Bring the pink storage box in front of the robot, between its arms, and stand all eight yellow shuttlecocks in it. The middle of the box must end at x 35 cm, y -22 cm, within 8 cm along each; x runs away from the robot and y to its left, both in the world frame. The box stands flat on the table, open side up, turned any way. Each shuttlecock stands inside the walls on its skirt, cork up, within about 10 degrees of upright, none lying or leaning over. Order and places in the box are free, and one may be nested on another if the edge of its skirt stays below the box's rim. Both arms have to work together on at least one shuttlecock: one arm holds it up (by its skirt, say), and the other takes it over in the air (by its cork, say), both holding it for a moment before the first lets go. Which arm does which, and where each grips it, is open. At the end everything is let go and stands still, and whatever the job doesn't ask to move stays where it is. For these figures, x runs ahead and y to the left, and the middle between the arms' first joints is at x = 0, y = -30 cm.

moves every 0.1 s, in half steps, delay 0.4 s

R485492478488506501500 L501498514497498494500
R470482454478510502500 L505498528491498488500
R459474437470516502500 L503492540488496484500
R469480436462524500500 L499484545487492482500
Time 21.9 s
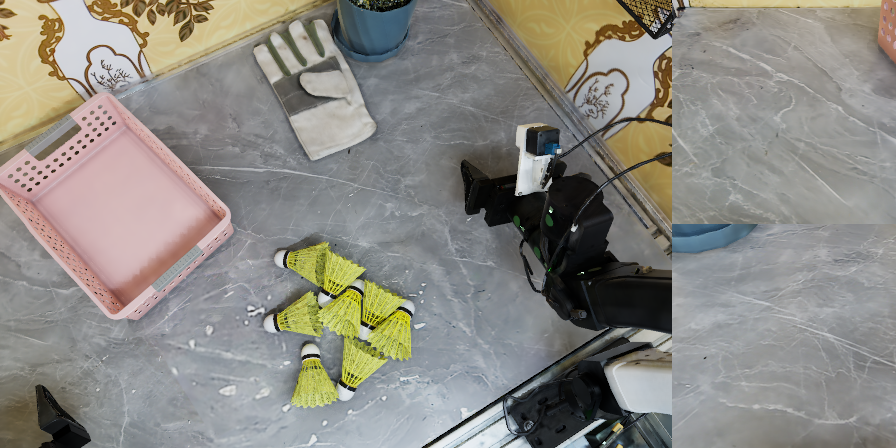C571 R561669332474539588597510524092 L404660243444530577582506558093

R483506430451530494500 L499488540485490481500
R495520425447534489500 L501496537483488477500
R500518420448534488500 L501504532481488476500
R501506421452536488500 L501510532479488475500
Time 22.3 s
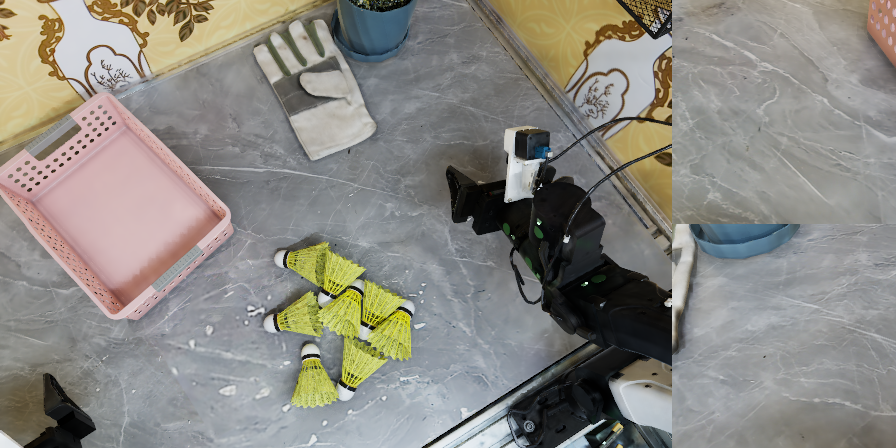C571 R550660325471542586596516525092 L405660249446537575582504557093

R500496423456536490500 L502510530479488475494
R500494423458536489500 L504506534481490476494
R501494421459534487500 L504504534480490478492
R501492421459534487500 L504504534480490478495
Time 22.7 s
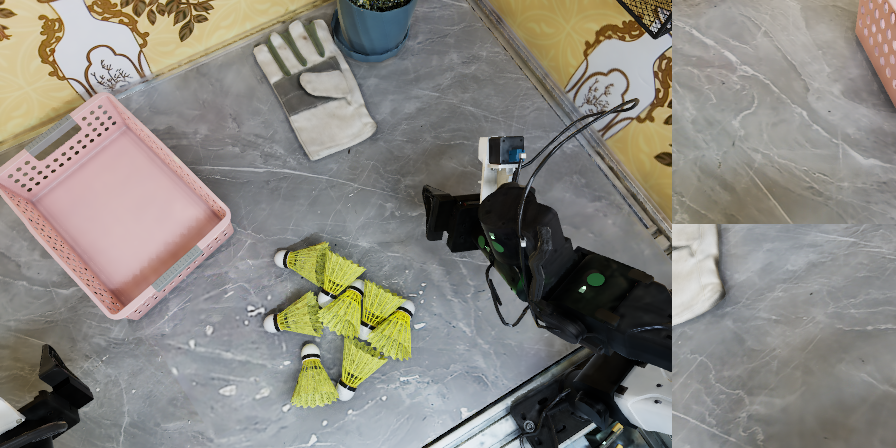C571 R543660315476560577597519515092 L405658255448546572581501558093

R500486423461534488495 L505504532480490478492
R498482424463532489495 L505502532480490478494
R497482421463530489500 L508502532480490478492
R494482418460528490500 L508502532480490478495
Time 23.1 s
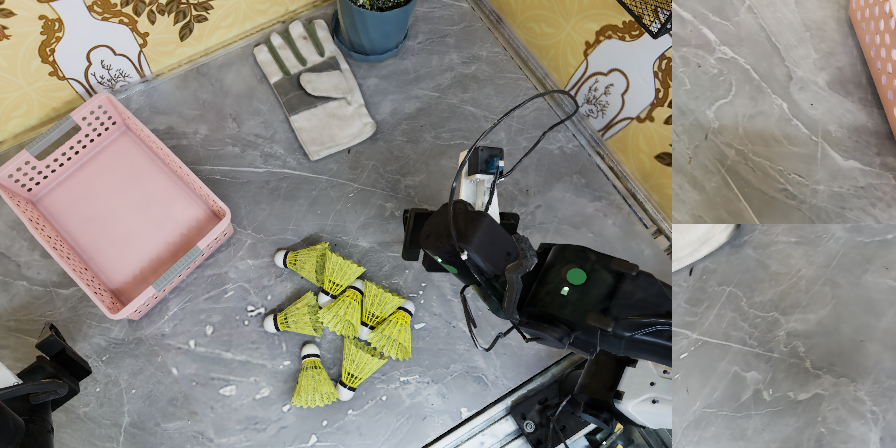C571 R536656303484574565598520502092 L406657262452558566579497561085

R493482417460528490500 L509502530480490478492
R493480417459526487500 L509504530480490478495
R491480416459526487500 L509504530480490478492
R491478416459524487500 L511504531478492477495
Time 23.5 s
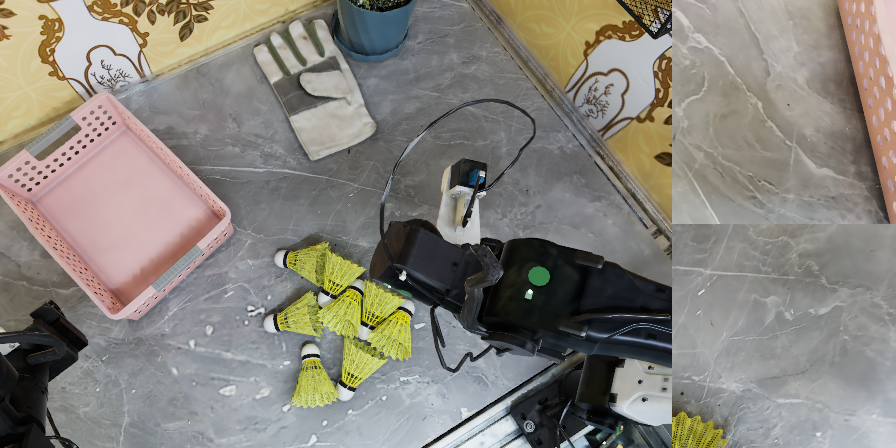C571 R529652293490585552597519487088 L407657269457568559577494563075

R492478414459524487500 L513504530478492477492
R494478415459522487500 L515504531479494475495
R496478418462522486500 L518506526479494475492
R500482428466520484500 L516508520480494478495
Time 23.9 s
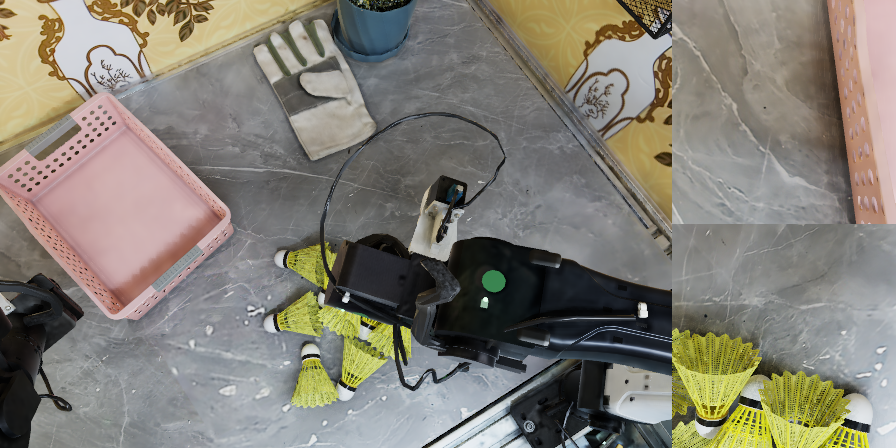C571 R520647280493594534595517473088 L407656277462577551574492567065

R506484438470516484500 L517508514483496482500
R517492455479512484500 L516508504487496486500
R521492461483510484500 L515508501489498487494
R519492465485508485500 L512506504490498490494
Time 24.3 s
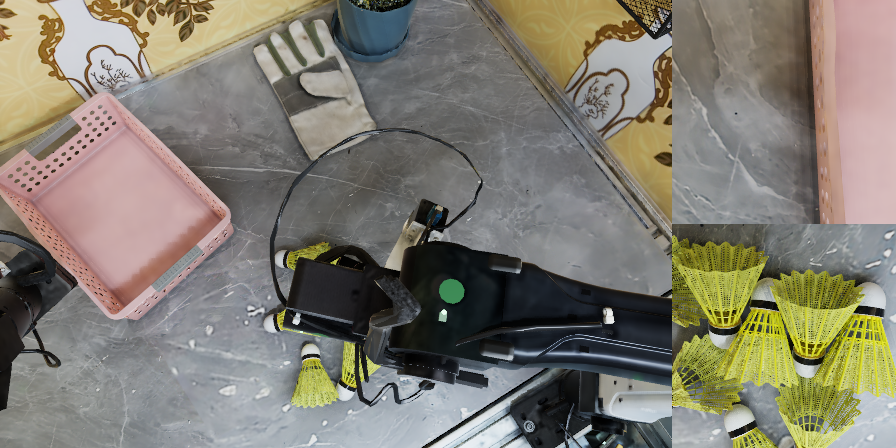C571 R514643271494598519592513463088 L408655283468583545571490569057

R513490468487506486500 L509502509491498491500
R515494472488506484500 L509502509491498491500
R516494475490506485500 L508504506491498491500
R518494475490504485500 L508504506493498492500
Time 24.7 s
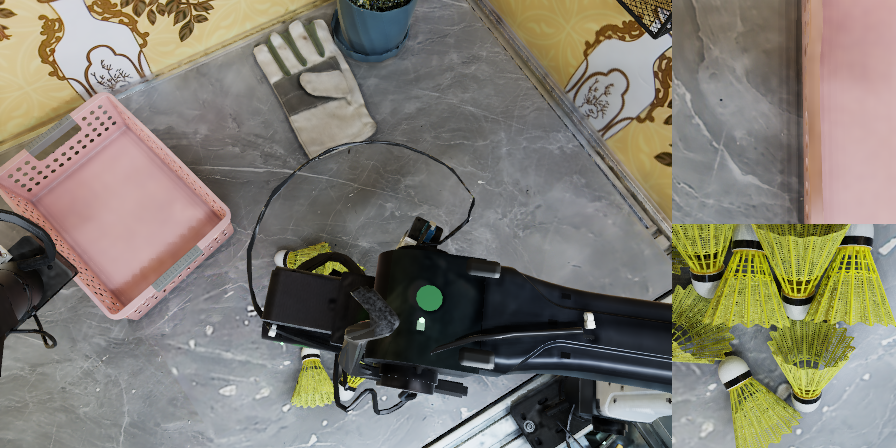C571 R511641265495599509590508457088 L409655285472587540570489571052

R518494475491504486500 L508504506492498494500
R517494477491504486500 L508504506492498494500
R518496483494502486500 L507502504494498494500
R523498487497502485500 L508504502496498495500
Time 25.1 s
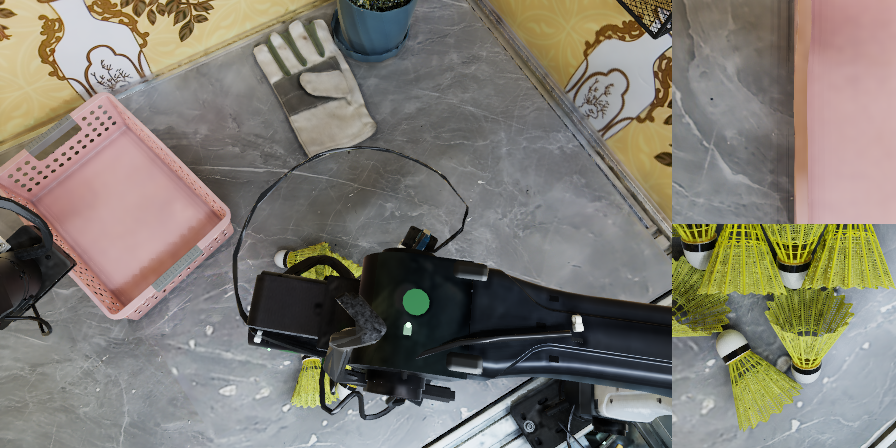C571 R509640261495600503589506454088 L410655287475589538569489572051

R525500491497502485500 L507504499
R527500492499500486500 L506502501
R524500493499500486500 L504502500
R524500493499500486500 L504502502
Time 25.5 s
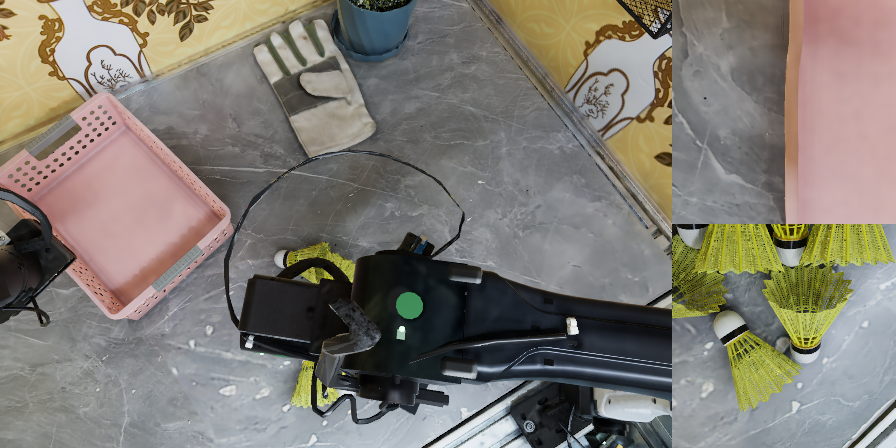C571 R508639259495600500588504453088 L410655288476590536568489572051

R521500495499500488500 L504502502
R518500496500500491500 L504502502
R514500499501500494500
R507500499
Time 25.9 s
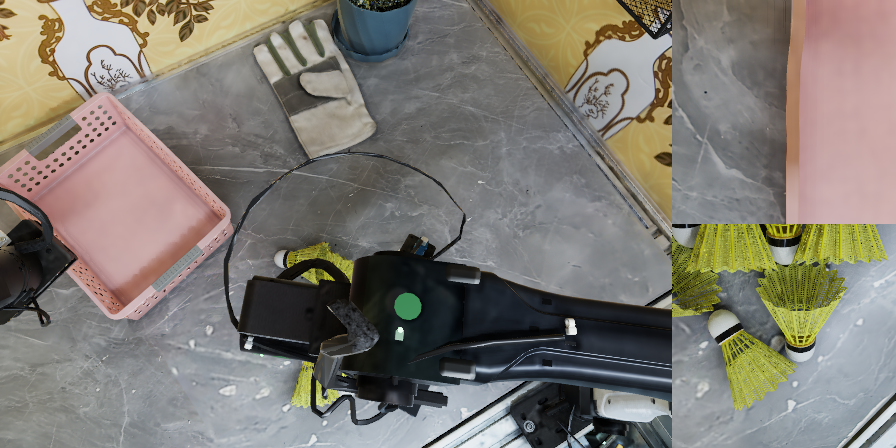C571 R509639259497600499588503452088 L410655288477590536568489573051

hold
hold
R498500504
R498500504
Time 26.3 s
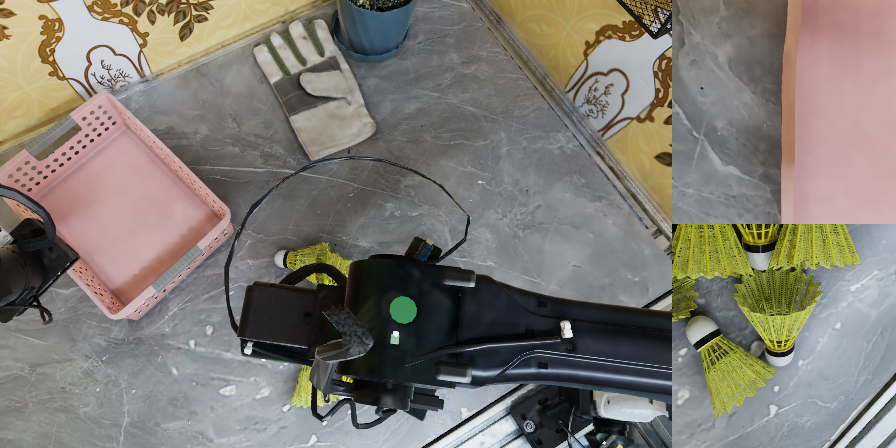C571 R511639258501600499588498452088 L411655288477591535568489573051

R498500504
R498500504
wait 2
R497526505 L491512509
R496552507 L484524517
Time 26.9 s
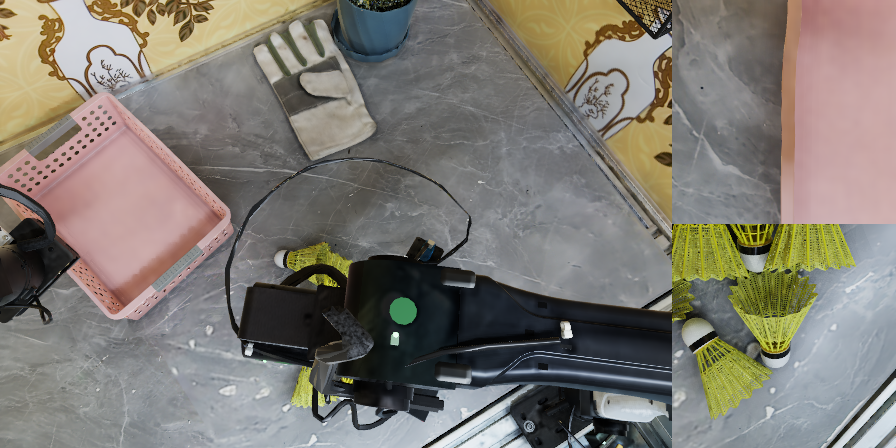C571 R512639258502600499588498452088 L411655288477591535568489573051

R495578509 L481536524500502500500
R492582511 L479540527
R485578515500498509500 L476536528
R483574516501498512500 L473532529505504503500
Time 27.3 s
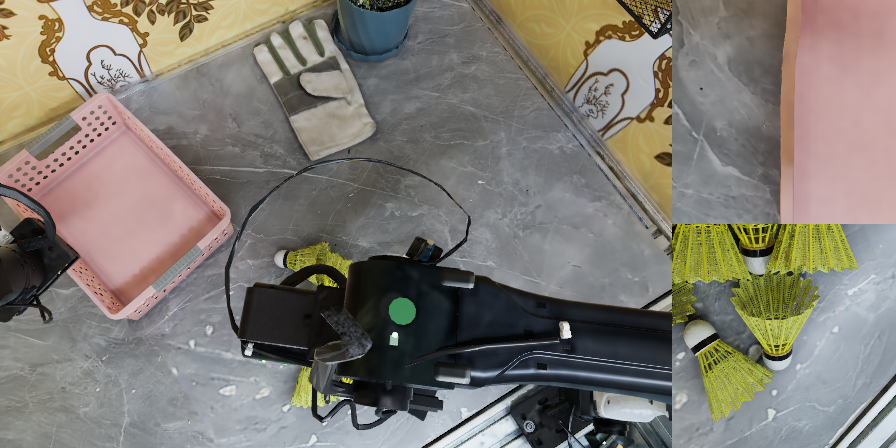C571 R512642258503600499588497452088 L410656289478591534568489573051

R483576516501498512500 L475526525505504503500
R483578516501498512500 L478524524505504503500
R483580514500498509500 L480520521504504505495
R483582511500498509500 L481518519504502505495
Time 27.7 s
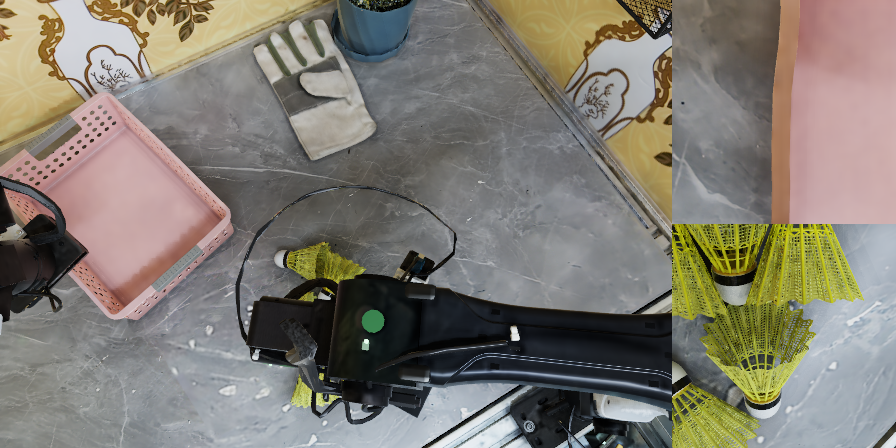C571 R513655258506600499588494453088 L409664292479592533568489573051

R485574510499498506500 L483514516504502505492
R486566509499498506500 L483512514505502503494
R487550507499500506500 L483508511504502505492
R492542507499500506500 L484508509503502504494
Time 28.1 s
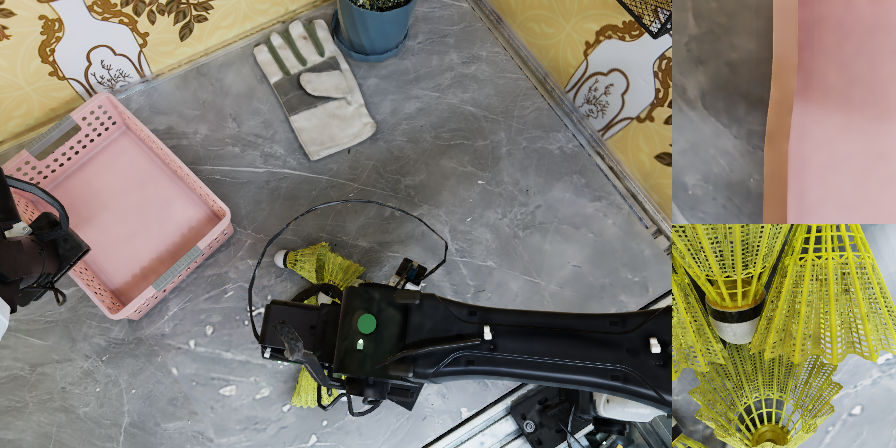C571 R513666260504600499588496453088 L408669294479592533568489572047

R497534505 L486510506503502504491
R500530504 L486510506503502504494
R500522504499500502495 L486506504503502504490
R503518504497500501495 L486506501501500503490
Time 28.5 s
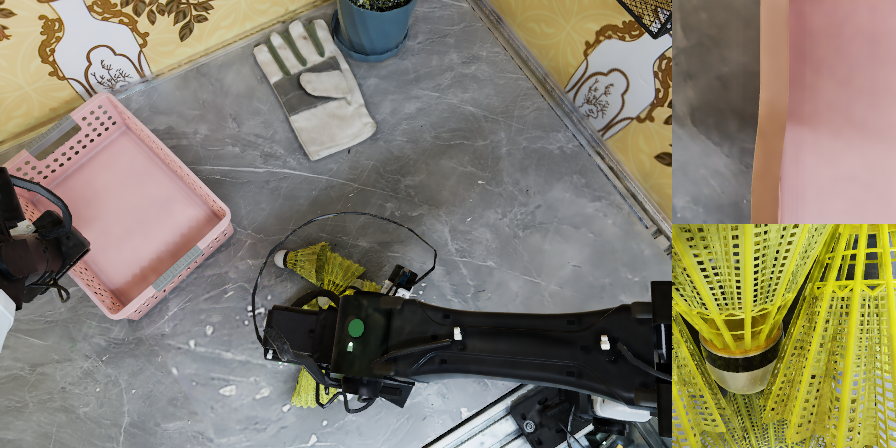C571 R511676260503600500588497453088 L407671296479592534568489572036

R504514505497500501490 L488506498499500502490
R507514504498500499490 L488506498499500502490
R508512502498500499490 L488502498501500503490
R508512502498500499490 L488500498501500503492
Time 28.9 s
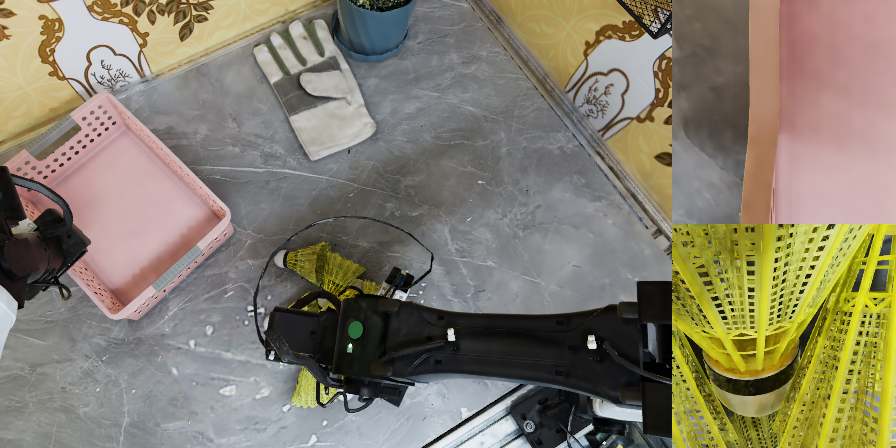C571 R510678260501600500589499453084 L406671297479591535569488572025

R508510502498500499490 L491500500501502503494
R504504502498500499490 L496500500502502501495
R500502500498500499490 L499500502502502501495
R499500497498500499490
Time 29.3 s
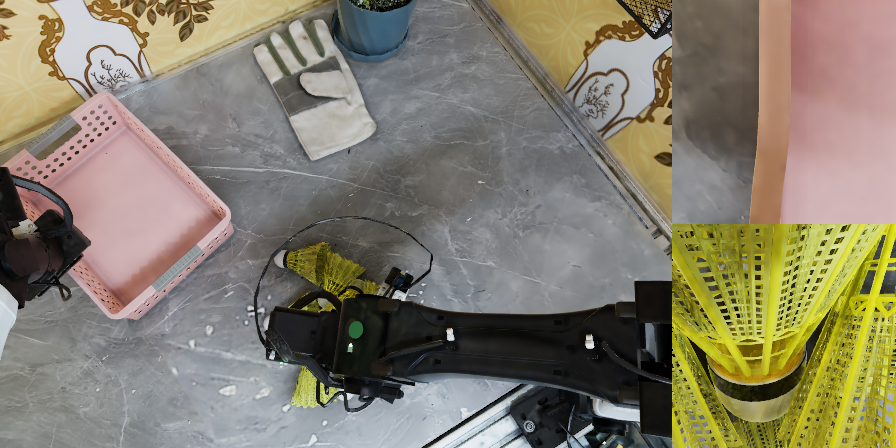C571 R511679260501600500588499453068 L406672297478591535568489572009

R498500499498500499495 L497502496
R498500499498500499495 L497502496499500502505
R498488499498500499495 L502486492499510502500
R498474499498500499505 L506470485499520502500
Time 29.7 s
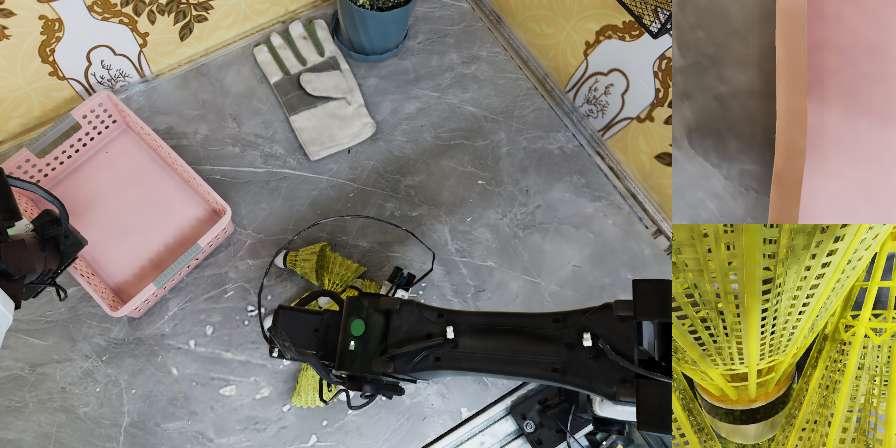C571 R511680261501600500588499453062 L405672297479591536569488571004

R498462499 L515468472499534502500
R501452498 L527468458497544501500
R504448497499500502500 L539468453497552501500
R506444497496500503500 L544470456500556500500
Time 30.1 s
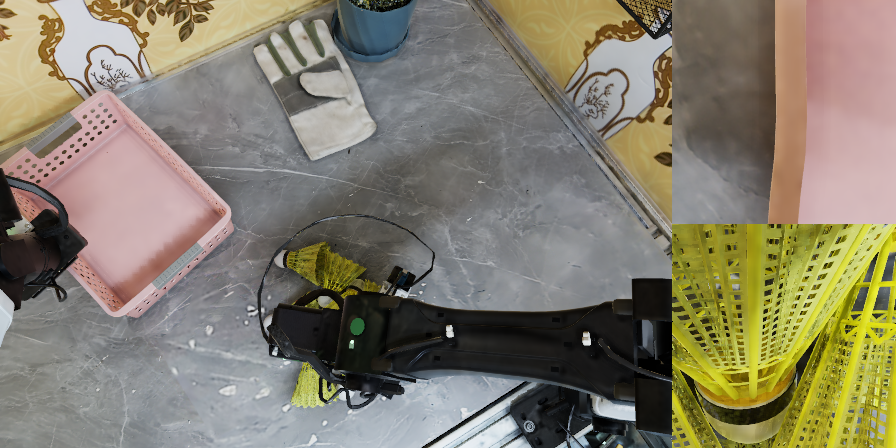C571 R511679261502600499588498453062 L405672297479591536570488570004

R503438499492502507500 L548472458501558498500
R497432501489502512500 L548474458504560497500
R493432501486502513500 L547472459504560497500
R490436502486500513500 L547472459505560498500
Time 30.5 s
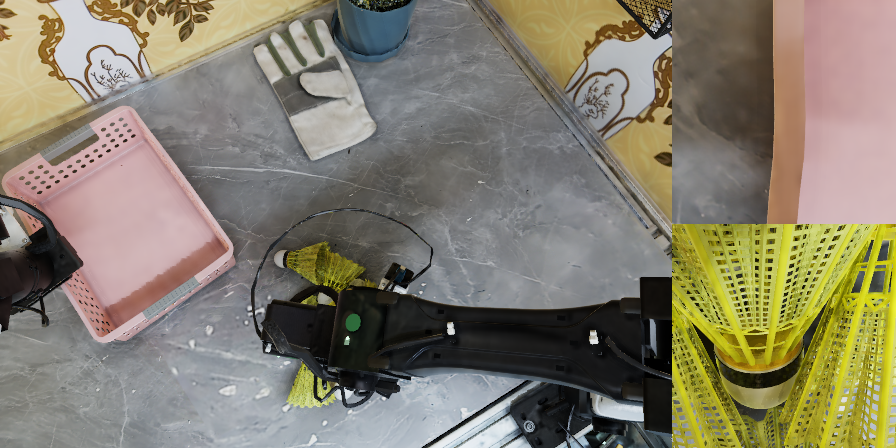C571 R511676261503600498588497453062 L407671291486591538583489555004

R485440503483500514500 L547476464505560498500
R484444505483500514500 L547480464505558498500
R480450507483500514500 L539486473504548497500
R476456507483500514500 L532492479504538497500
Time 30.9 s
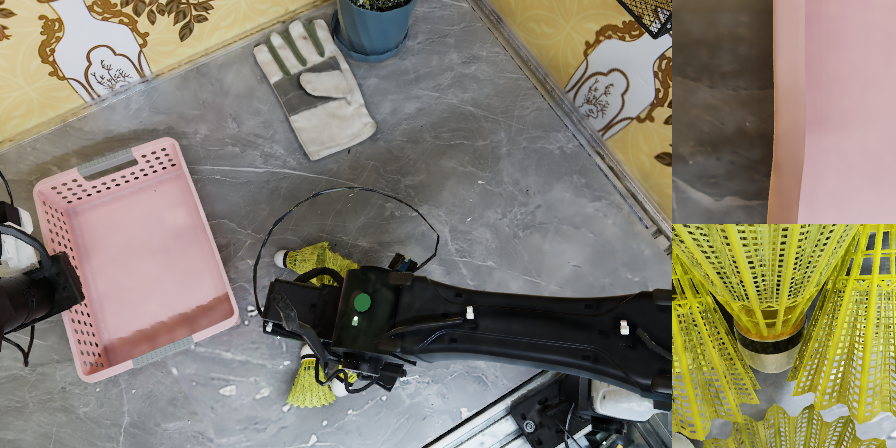C571 R510670262499600493588498452062 L411671285496592539593489535004

R472464510483500514500 L524496485504524497500
R471472512483498511500 L517498489503516499500
R469478511481498510500 L514496491503512499500
R469478511481498510500 L511496492501508498500
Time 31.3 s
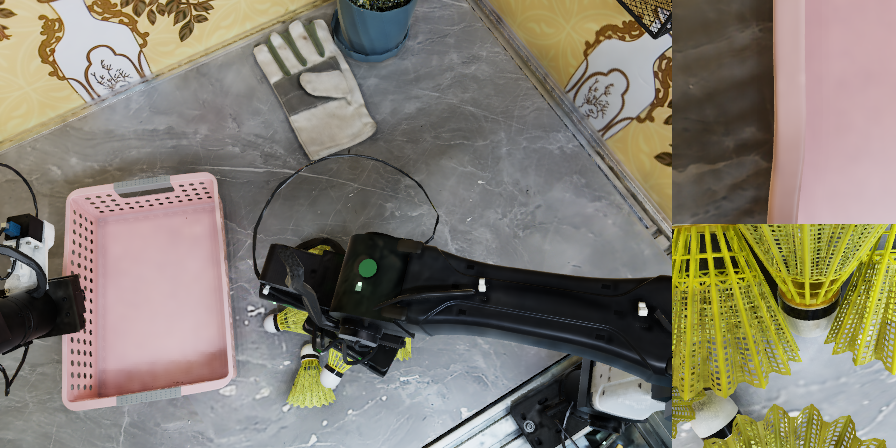C571 R506663265491599485587500450062 L416672280507592540599488511004

R469476511482500513500 L511496492501508498530
R469474511482500513500 L511496492500506500530
R468474510482500513500 L509466487504506497518
R465474511482498513500 L507434483507504495500
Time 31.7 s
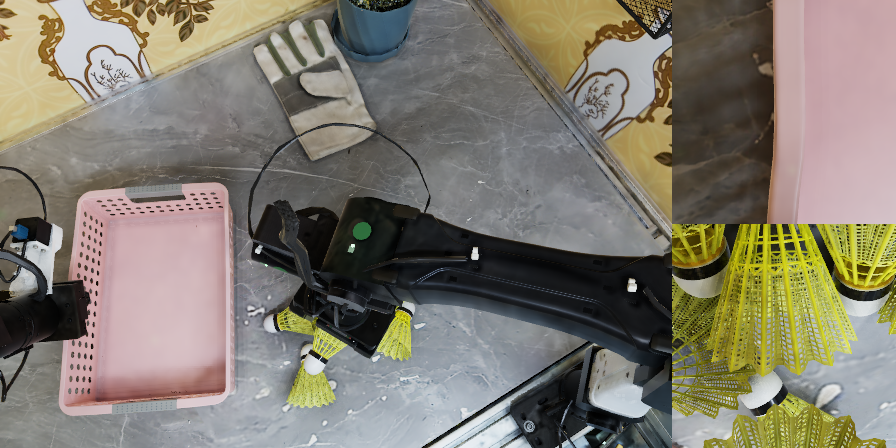C571 R501661269486597478586500449062 L416672280509591540599488507004

R468476510482498513500 L509406480520504488500
R468474510482498513500 L510386481532506483500
R468474510482500513500 L531386480538508480500
R468472510482500513500 L555402477538510475500
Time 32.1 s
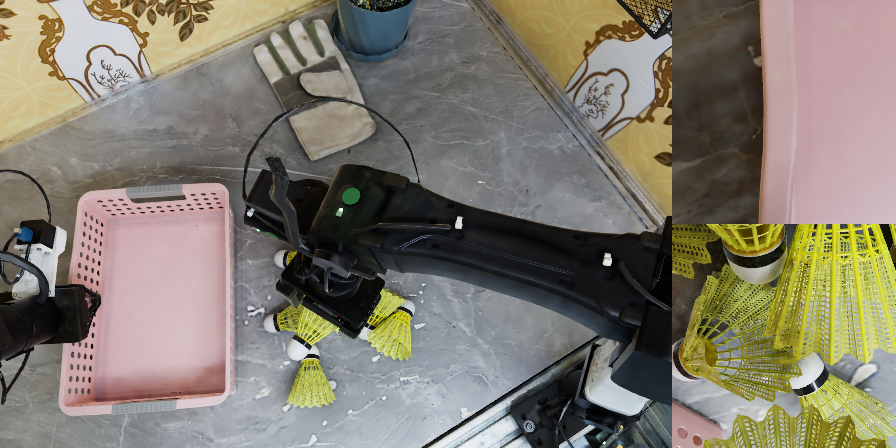C571 R496659273481594470585501448062 L416672278509591540599489504033

R468474508480500512500 L584428479539512473506
R468474510480500512500 L594440485541512474506
R468474510480500512500 L599444489544512474507
R468474508479500514500 L598440498547510475500
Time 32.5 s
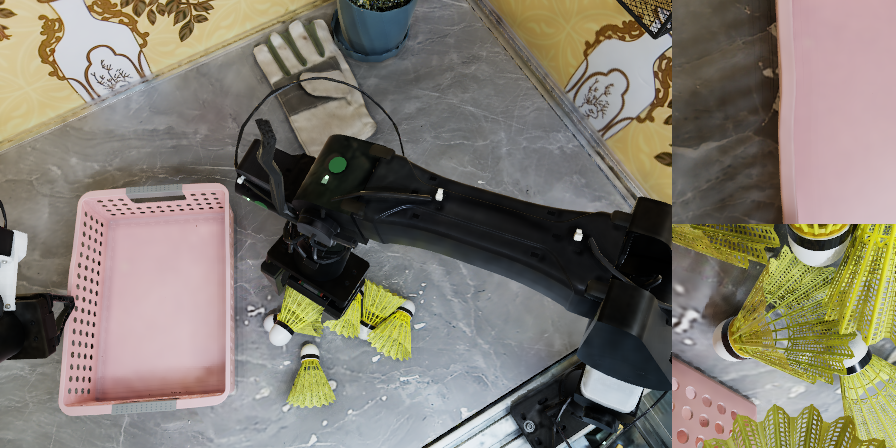C571 R491657277475590464585502447062 L416657274513584553599484501033

R468472508479500514500 L601436502550510475506
R468472508479500514500 L599434501550510475505
R467472507479500514500 L595430501550510475500
R469472506480500512500 L593430500550510475500
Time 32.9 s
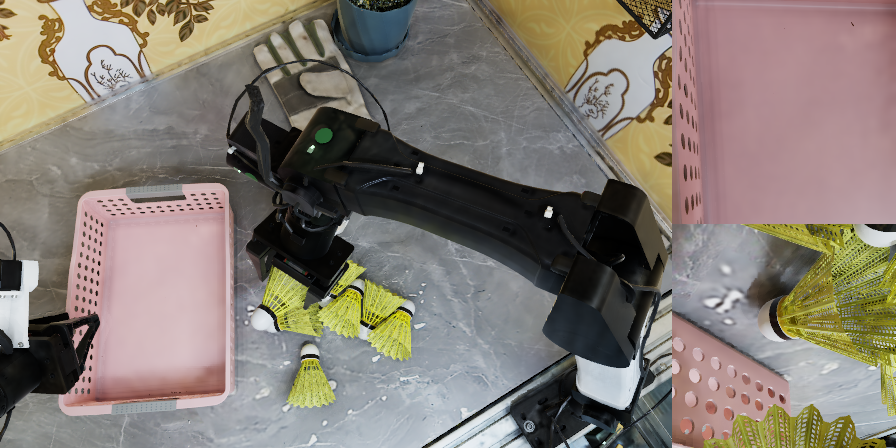C571 R486656280471586458584502445062 L427654269521574563597476495041

R472472505480500512500 L589432500549508476500
R476472503481500510500 L579434501544508478500
R479474500484500509500 L564436503538506480500
R487478495487498507500 L542444507531506485500
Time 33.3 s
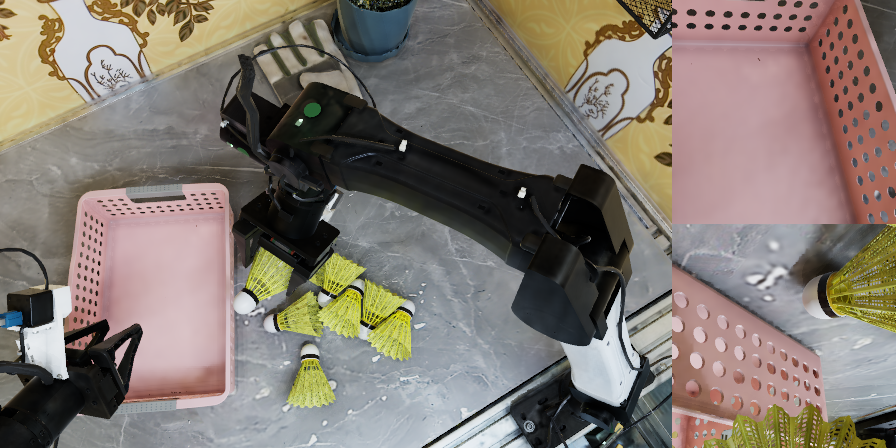C571 R480654284465580451583502444062 L443649266531556577594469485046

R490480493487498507500 L537450504525506486500
R490480493488498505500 L536456501523506487500
R488480496490500506500 L540460497520506488500
R490482497490500506500 L536462497519506490500
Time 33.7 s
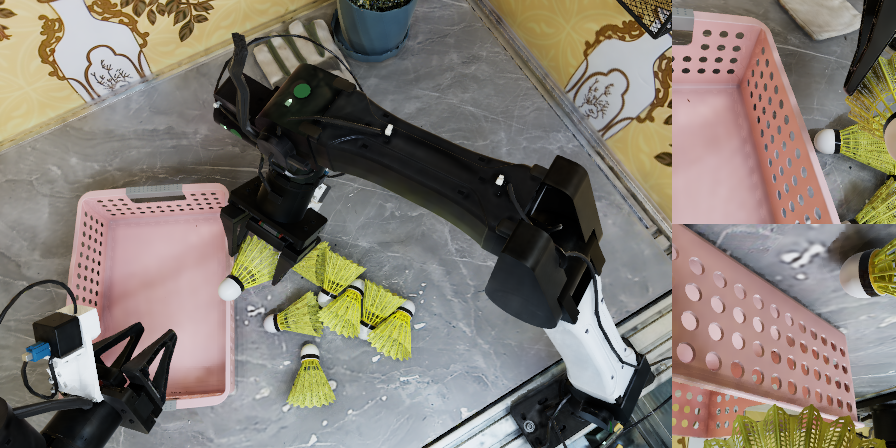C571 R477653287461576447582502443062 L452646265535542584592466479046

R491482495490500506500 L530464498518506492500
R491482495491500504500 L526468498515504492500
R491482495491500504500 L527470496515504492500
R491484495491500504500 L527468496515504492500
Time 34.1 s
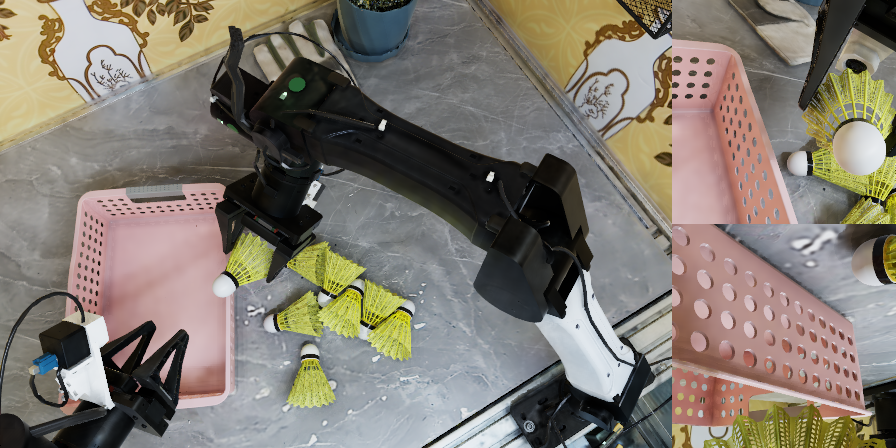C571 R475652287460573445582502443062 L456643265538533586590464475046

R494484494493500505500 L520470497513502493500
R497486494494500503500 L513472500510502494500
R498486492494500503500 L511476501507502495500
R498486492495500504500 L509480500506502497500
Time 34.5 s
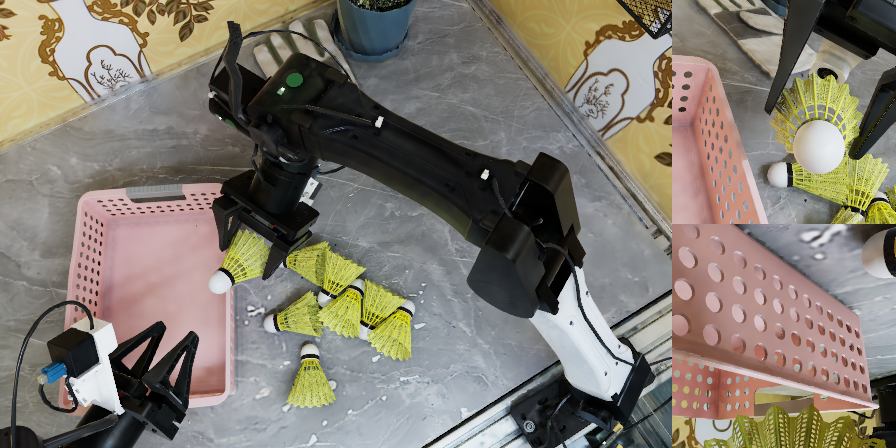C571 R474652288459572443582502443062 L459642265539529587589464472046

R498486492495500504500 L510480498506502497500
R498486492 L510482498506502497500
R499488493 L510484498505502496500
R498490495 L507490499
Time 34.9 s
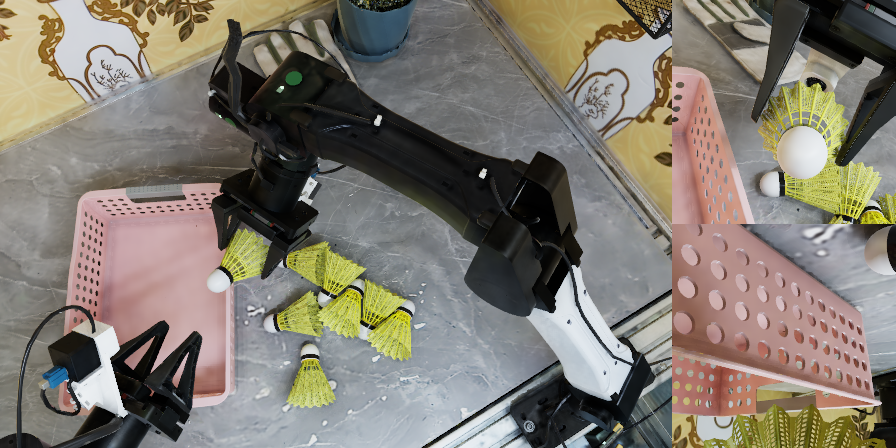C571 R474651288459571443582502443062 L460641265539527588589464472046

R500492496 L503496499
R501492498
R501494498
R501494498
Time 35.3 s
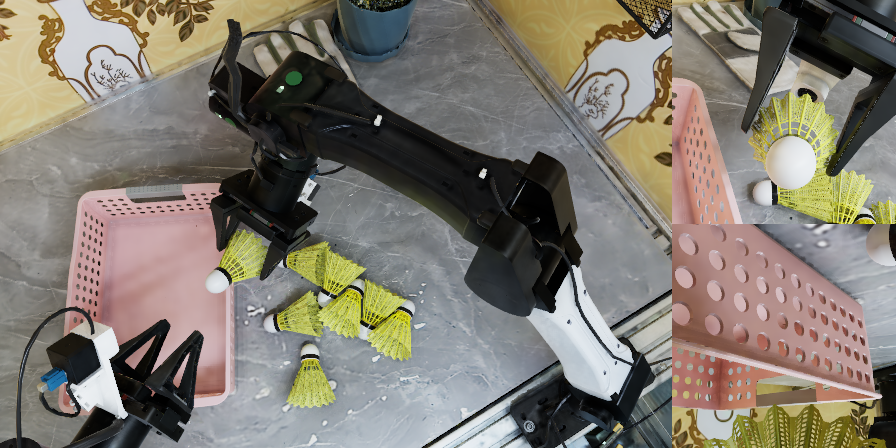C571 R473651287458570442582502443062 L461639265540524588588463470046

R501494498
R501494498
R501494498
R500494500
R500492500
R500492500
R500492500
R500494500
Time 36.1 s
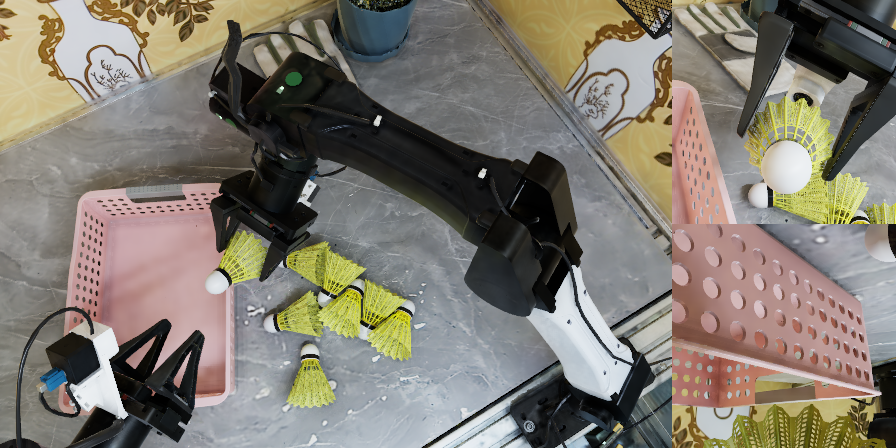C571 R473651287458569441582501443062 L461638265540524588588462470046

hold
hold
hold
hold
L512508520
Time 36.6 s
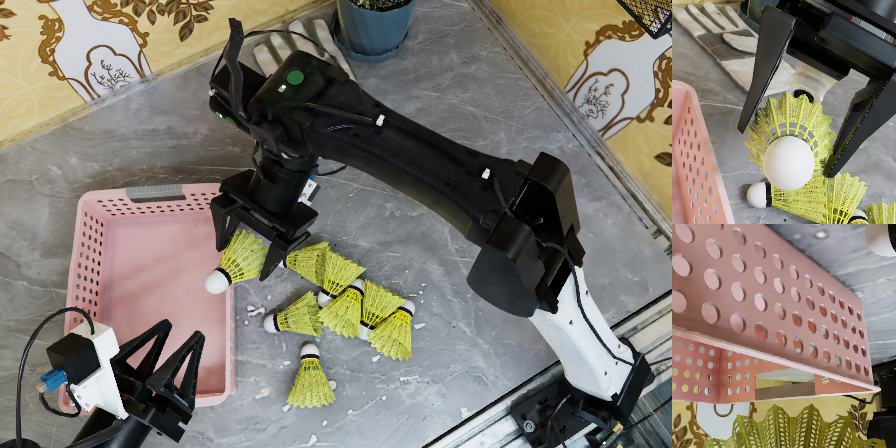C571 R474650287458569441582502443062 L461638265541524588588462470046

L523514542
L527518560
L521512570
L511488569510492503500
L506478565512492502500
L501476553512492502500
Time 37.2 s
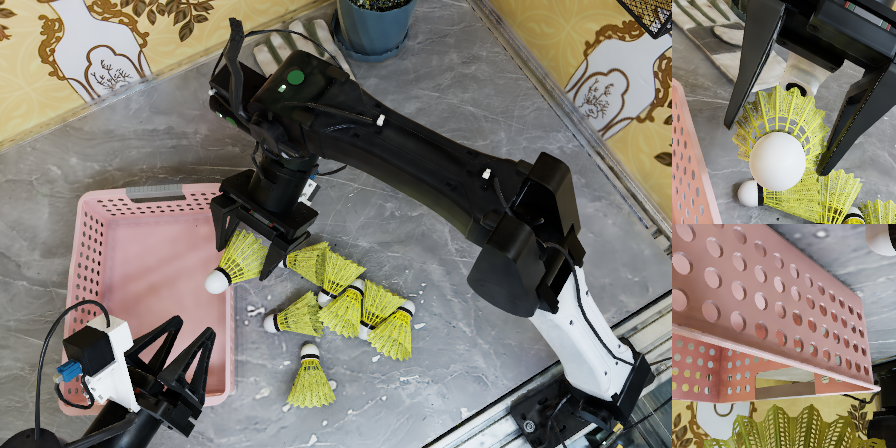C571 R474650287458569441582502443062 L465642267543526586587461468046

L500482546508494502500
L500484538508494502496
L497486535506494501500
L497488528506494501490
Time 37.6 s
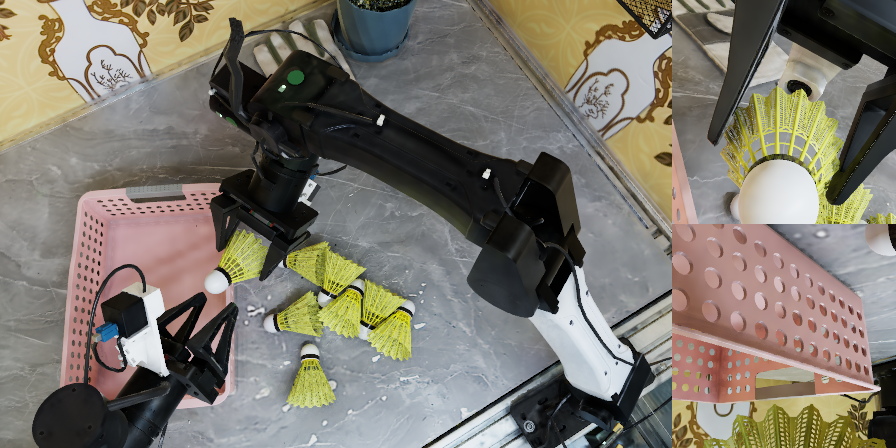C571 R474650287458569441582502443062 L469645274543527586587461469046

L495488522504494500490
L494486520504496500490
L494486520504496500490
L495488518504496502490
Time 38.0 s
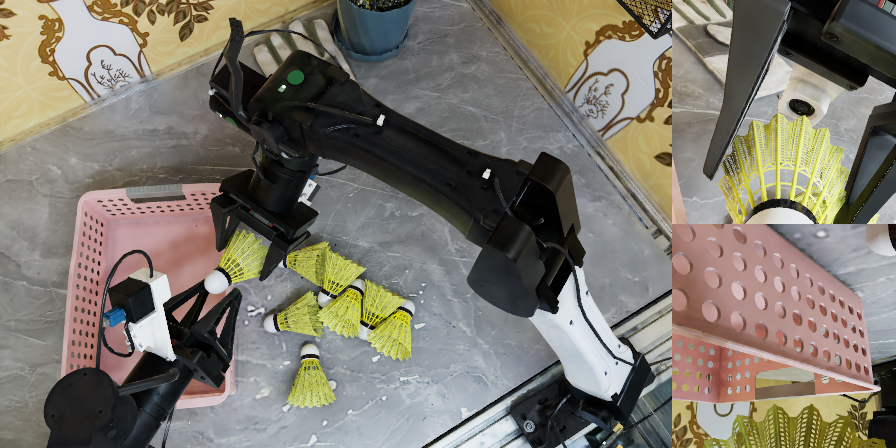C571 R474650287458569441582502443062 L470645278542526587587462469040

L495488518504496502490
L497488514504498500490
L496488512504498500490
L496488507504498500495
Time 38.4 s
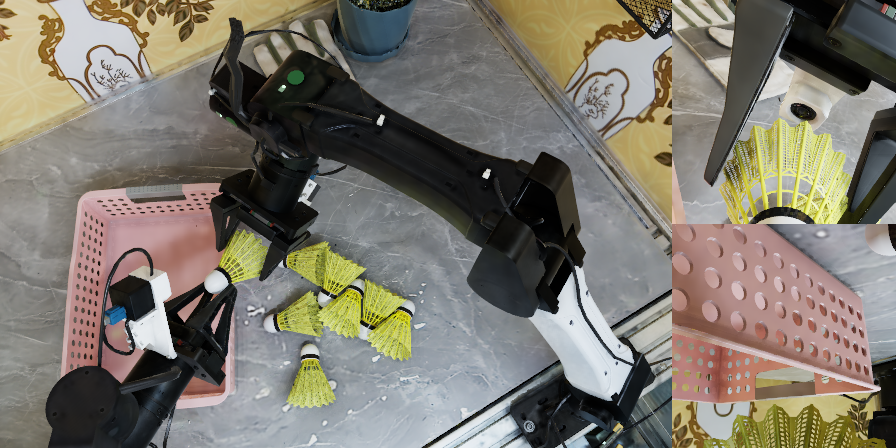C571 R474650287458569441582502443062 L469645278542526587587462469027

L496488507504498500495
R497502496 L497488505504498500495
L497488505504498500505
R497500496 L497488505
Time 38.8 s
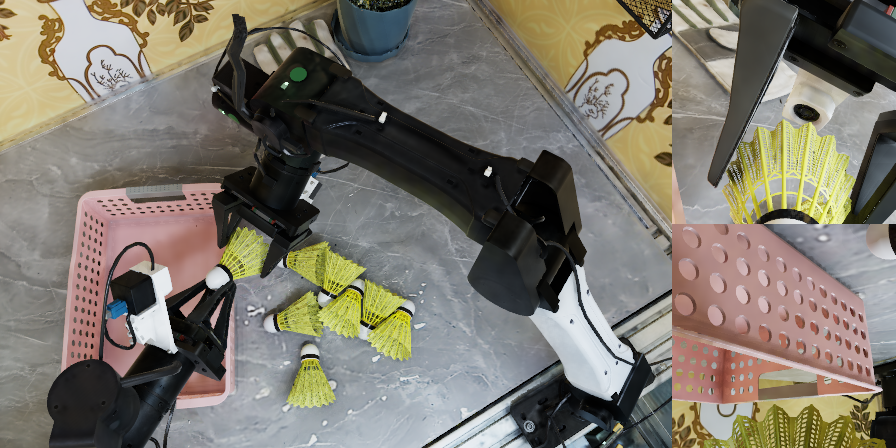C571 R474650288457569442582502442062 L470645280542526587587462469024

R497500496 L495488504
R497502496500498500520 L497490505
R499502497498498499520 L498490504
R500502496498498499512
L504522488493502501500
R504508502 L505530487488502501500
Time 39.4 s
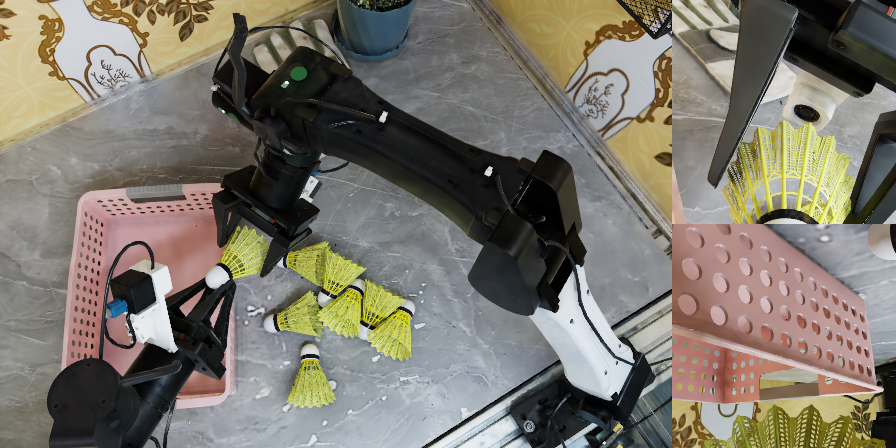C571 R474650288457569442582502442069 L469644280542525587587462469024

R504508502 L505528487488502501500
R522500514499500497500 L487518473486502501500
R538492527502498496500 L472504460485500503500
R542494507514488494500 L452496474476498510500
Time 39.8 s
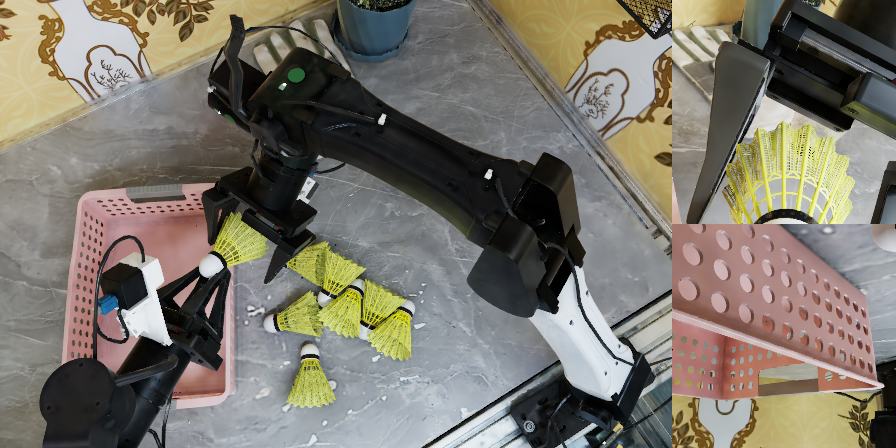C571 R473649287457569442582503443081 L469640282540520589588464468024

R546498486525480491500 L438498496468494517500
R548508462533474486500 L429510523460490524500
R553506447539470482500 L411516539457484529500
R554500429540466481500 L391518551459476535500
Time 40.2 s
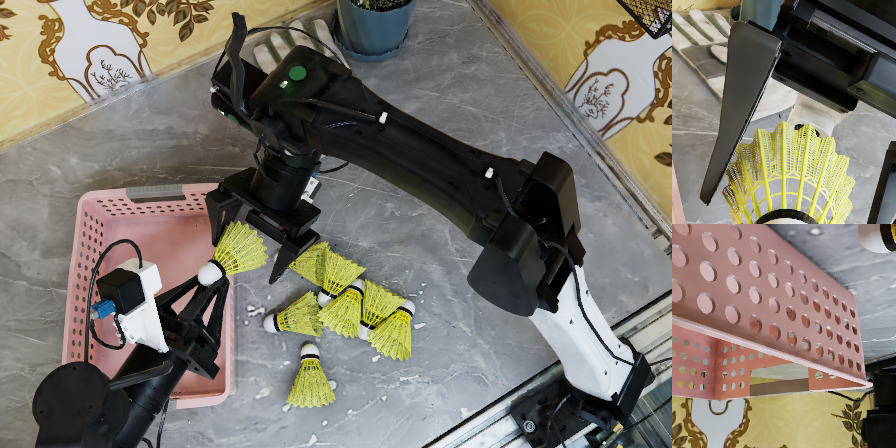C571 R475648288458569441583504445081 L467639278542525587587462469024

R556492412536462479500 L373526554458468541500
R561484394532458479500 L358534558458462548500
R559472398515464481500 L359536547471460546500
R561462408501472485500 L364538538485458544500
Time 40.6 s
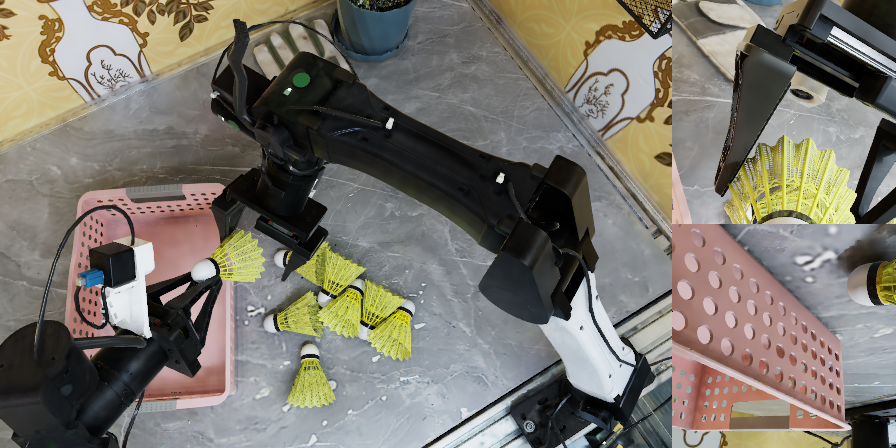C571 R478652288465582454588512454082 L467637281549542576585460467024

R563456386500464484500 L345534551486456551500
R561454390494466486500 L354526556491456550500
R549460401508466489500 L385514554484472543505
R538480438523472492500 L428514532471488532505
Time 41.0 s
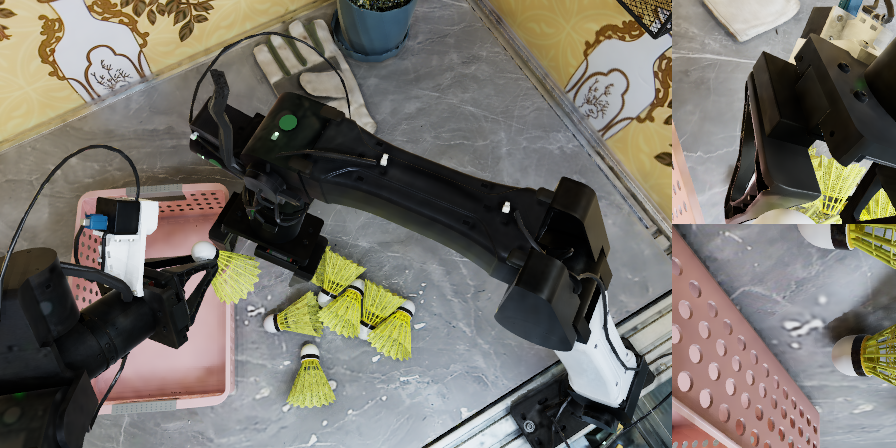C571 R479657286474592469592514464082 L465638283550558565586457472025

R538496455534474491500 L435514536461492527500
R500500500500500500500 L500500500500500500500
R500500500500500500500 L500500500500500500500
R495500518 L507500488
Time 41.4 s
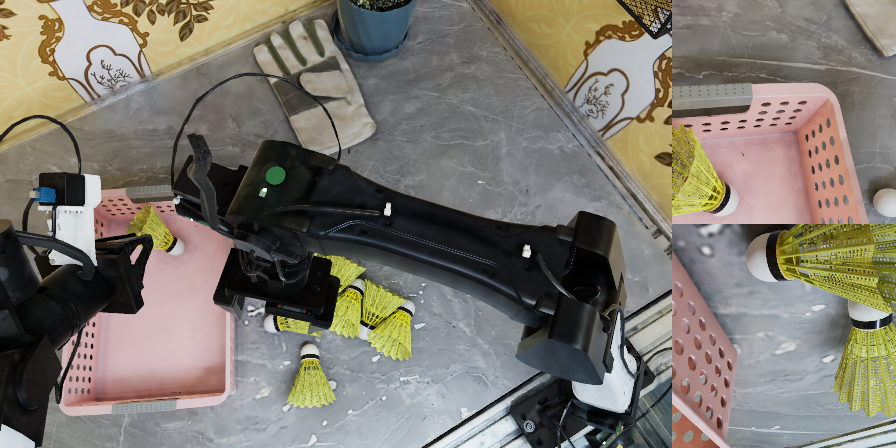C571 R485652267488593464598506483082 L444639293521569569597478493017

R503506511 L498468517506502501500
R502506505 L501482512
R502506505 L503498504
R502506505
